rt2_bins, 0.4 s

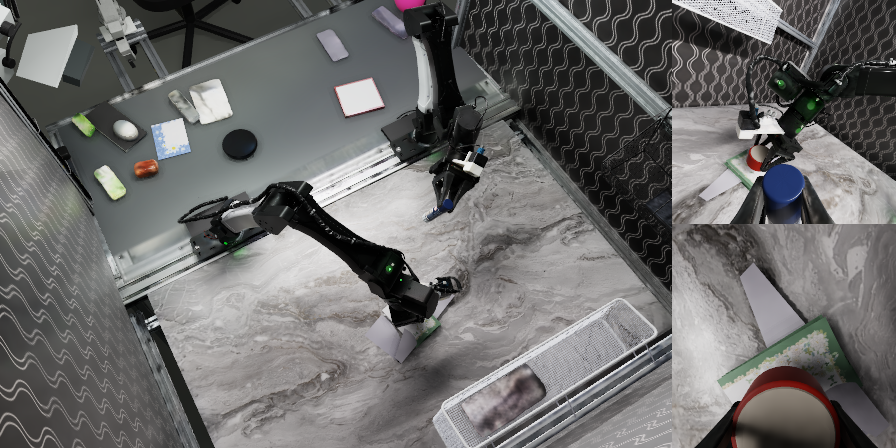R 416 -17 62, 12 35 -93, 94 -34 0, 59. L 288 137 227, 68 -74 0, -68 -62 40, 24. Camera 729 -393 1390, -40 22 -89, 49 87 0

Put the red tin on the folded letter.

0 128 128 129 128 128 128 113 128 128 128 128 128 128 210
